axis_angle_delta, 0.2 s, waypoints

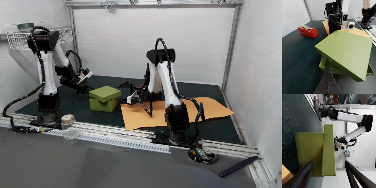R 252 40 82, -33 94 -1, 0 1 100, 80. L 268 200 75, 20 -91 -36, -98 -18 -9, 0. Camera -679 -314 495, 89 22 -39, 24 -97 0

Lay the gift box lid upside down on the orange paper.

right position: 0.5 0.3 -0.2; rotation: 0.39 -0.28 -0.88 0.9; gripper: 3.9
left position: 0.2 -0.1 -0.1; rotation: -0.31 0.90 0.30 3.3; gripper: 0.0
